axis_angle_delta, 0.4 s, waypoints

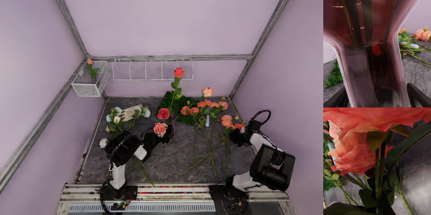R 314 -393 57, 52 20 -83, -67 -51 -54, 8. L 356 30 100, 77 -63 -10, -64 -76 -15, 86. Camera -121 60 878, 65 0 -76, 0 -100 -1

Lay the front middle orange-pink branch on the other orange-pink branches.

right position: 0.1 0.0 0.0; rotation: 0.05 -0.65 0.76 0.7; gripper: 2.3
left position: 0.0 0.0 0.0; rotation: 0.32 0.10 0.94 0.1; gripper: 4.5
